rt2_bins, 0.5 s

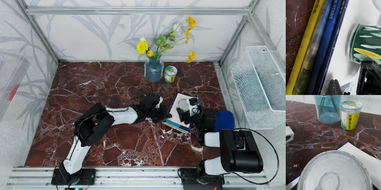R 340 -251 84, 84 38 -37, 41 -91 -1, 70. L 301 -172 56, 10 -83 -56, 6 -55 83, 0. Camera -92 -20 921, 52 0 -85, 0 -100 0

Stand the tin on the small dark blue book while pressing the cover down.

0 128 128 128 128 127 128 64 129 127 129 126 126 128 255
